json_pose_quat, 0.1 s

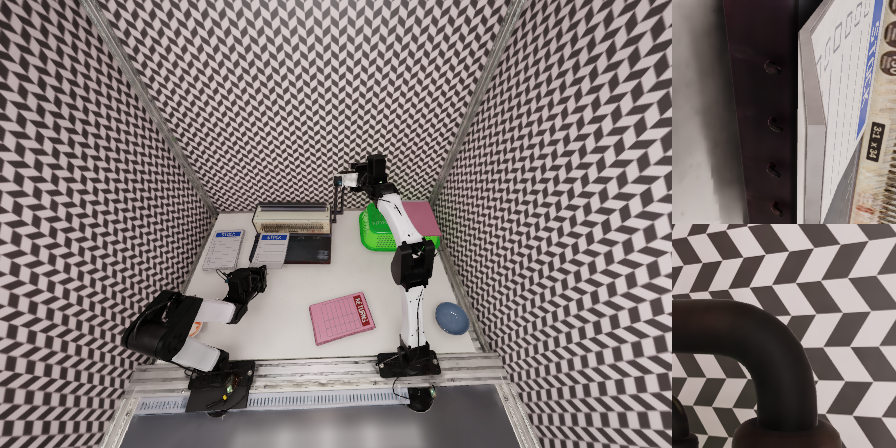R 620 -155 333, 86 41 -31, 35 -2 94, 55. L 356 215 66, 89 -17 -43, 43 -2 90, 2. Camera -126 -61 883, 65 -3 -76, -5 -100 0
{"right": {"position": [0.620, -0.155, 0.333], "rotation": [0.270, 0.486, 0.646, 0.523], "gripper": 0.055}, "left": {"position": [0.356, 0.215, 0.066], "rotation": [0.420, 0.636, 0.558, 0.328], "gripper": 0.002}}

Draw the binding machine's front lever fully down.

{"right": {"position": [0.619, -0.154, 0.331], "rotation": [0.265, 0.488, 0.650, 0.518]}, "left": {"position": [0.384, 0.217, 0.072], "rotation": [0.425, 0.627, 0.558, 0.339], "gripper": 0.000}}
